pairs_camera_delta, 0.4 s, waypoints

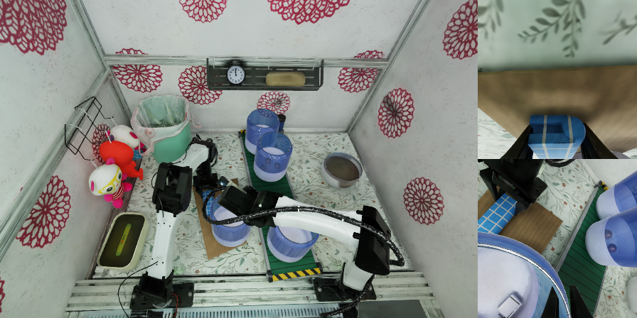R 16 130 795, -10 -13 99, 67 -74 -2, 10. L -136 155 978, 3 82 57, 98 -13 14, 44. Camera 888, 2 -62 -78

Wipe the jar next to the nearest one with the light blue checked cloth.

R: position x=-4 y=+3 z=+5 rotation rx=-0.7 ry=-0.9 rz=+0.8 grip=-10 | L: position x=-26 y=-27 z=-57 rotation rx=+2.0 ry=-1.1 rz=-4.1 grip=-44
